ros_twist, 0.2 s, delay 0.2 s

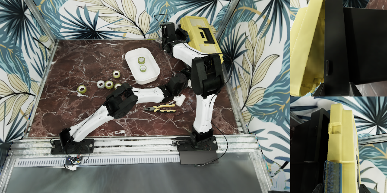R 549 -272 203, 73 -59 -35, 6 -45 89, 45. L 379 -317 116, 77 -63 -7, -6 4 -100, 32. Camera -174 -34 842, 47 -2 -88, -3 -100 1

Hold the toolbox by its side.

right_twist: {linear: {x: 0.009, y: -0.059, z: 0.083}, angular: {x: 0.11, y: -0.03, z: 0.07}}
right_gripper: {position: 0.044}
left_twist: {linear: {x: 0.000, y: 0.000, z: 0.000}, angular: {x: 0.00, y: 0.00, z: 0.00}}
left_gripper: {position: 0.020}
